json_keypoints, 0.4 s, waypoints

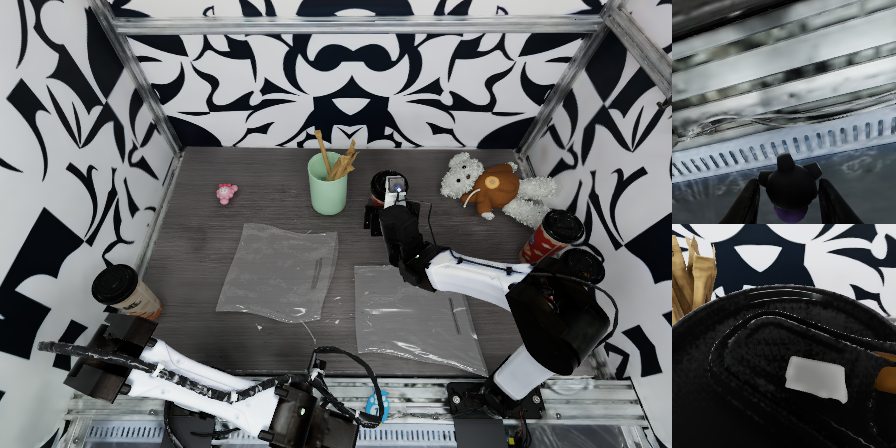R 419 -82 160, 94 5 -33, 6 -100 1, 76. L -56 106 63, 0 2 -100, -27 -96 -2, 35. Camera -87 41 854, 54 0 -84, 1 -100 0
{"right": {"points": [305.6, -88.5, 199.7, 416.0, -34.3, 159.8, 421.7, -130.3, 161.0]}, "left": {"points": [-56.3, 104.1, 183.1, -63.6, 79.4, 62.6, -48.9, 132.9, 63.6]}}

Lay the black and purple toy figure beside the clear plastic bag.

{"right": {"points": [216.1, -164.2, 214.8, 338.9, -159.7, 174.5, 305.2, -249.8, 176.8]}, "left": {"points": [101.5, 131.8, 184.6, 87.4, 139.5, 63.7, 104.0, 178.9, 72.1]}}
